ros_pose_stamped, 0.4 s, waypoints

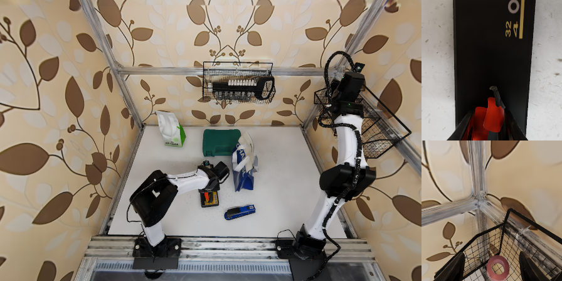R 553 -502 452, 80 -57 -16, -58 -82 1, 60. L 273 94 44, 34 6 -94, 14 -99 -1, 34. Camera -117 71 888, 64 1 -77, 1 -100 -1
right_pose: {position: {x: 0.5527, y: -0.5024, z: 0.4521}, orientation: {x: 0.728, y: -0.229, z: 0.615, w: 0.200}}
right_gripper: {position: 0.0601}
left_pose: {position: {x: 0.2735, y: 0.0937, z: 0.0443}, orientation: {x: -0.983, y: -0.068, z: -0.172, w: 0.019}}
left_gripper: {position: 0.0337}

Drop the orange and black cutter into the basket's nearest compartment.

right_pose: {position: {x: 0.5527, y: -0.5023, z: 0.4521}, orientation: {x: 0.728, y: -0.228, z: 0.615, w: 0.200}}
right_gripper: {position: 0.0607}
left_pose: {position: {x: 0.2736, y: 0.0936, z: 0.0444}, orientation: {x: -0.983, y: -0.068, z: -0.172, w: 0.019}}
left_gripper: {position: 0.0791}
